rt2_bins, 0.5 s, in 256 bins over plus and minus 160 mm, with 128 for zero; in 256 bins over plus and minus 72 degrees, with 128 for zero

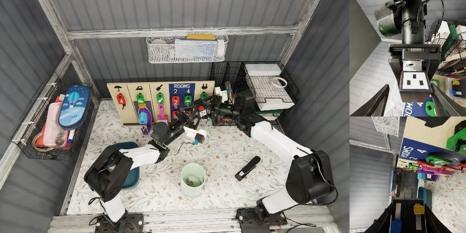R 402 -66 311, 45 87 -17, 9 -24 -97, 48. L 362 -52 311, 52 -81 28, 11 -26 -96, 73. Camera -112 57 900, 61 -1 -79, -4 -100 -2

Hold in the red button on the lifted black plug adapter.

0 128 128 128 128 128 128 245 127 128 127 128 128 128 80
